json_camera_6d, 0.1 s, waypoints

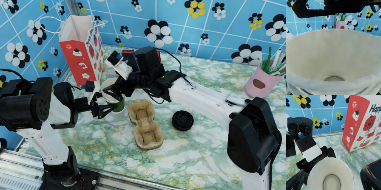R -110 -50 682, -83 -1 56, 38 -74 56, 94. L -124 14 757, 95 -20 24, 31 75 -58, 79. Camera 728, -1 -60 -80
{"right": {"position": [-0.110, -0.050, 0.682], "rotation": [-0.408, -0.676, -0.613, 0.382, -0.736, 0.558], "gripper": 0.094}, "left": {"position": [-0.124, 0.014, 0.757], "rotation": [0.059, -0.625, -0.778, 0.305, 0.753, -0.582], "gripper": 0.079}}

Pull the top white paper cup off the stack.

{"right": {"position": [-0.113, -0.048, 0.680], "rotation": [-0.408, -0.684, -0.605, 0.390, -0.729, 0.562], "gripper": 0.094}, "left": {"position": [-0.124, 0.018, 0.758], "rotation": [0.060, -0.638, -0.768, 0.306, 0.744, -0.594], "gripper": 0.077}}
